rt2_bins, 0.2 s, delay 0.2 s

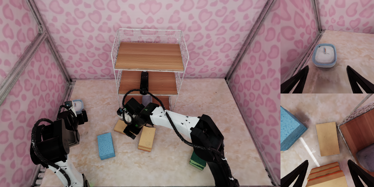R 320 101 79, 22 33 -92, 87 -49 3, 93. L 422 437 72, 89 20 -40, 22 -98 0, 94. Camera -111 55 885, 64 0 -77, 0 -100 -1

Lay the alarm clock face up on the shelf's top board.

0 129 128 126 128 128 131 0 129 131 125 129 126 128 1
